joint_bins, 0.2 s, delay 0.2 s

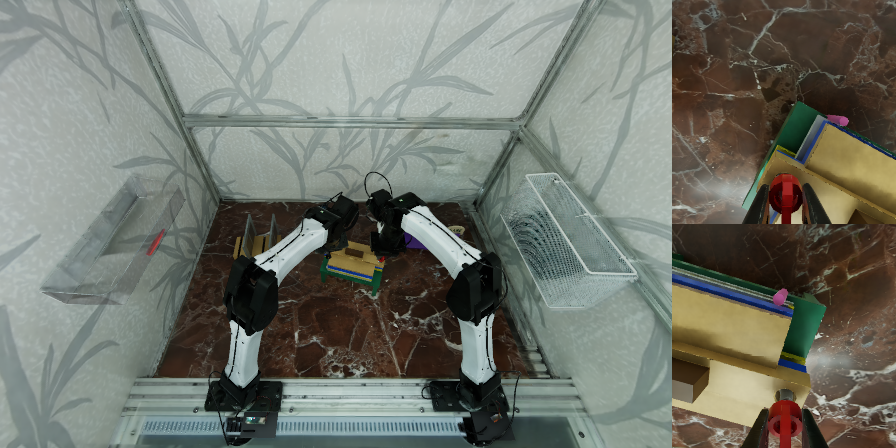R joints 31 121 117 -82 -1 30, 359 -89 157, 5 7 -100, -1 -100 -7, 21. L joints -33 115 104 -59 -17 -44, 404 79 152, 41 5 -91, 21 -98 5, 21. Camera -115 62 886, 64 -1 -77, 0 -100 1

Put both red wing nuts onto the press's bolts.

128 128 128 129 128 132 0 129 128 128 127 130 132 0
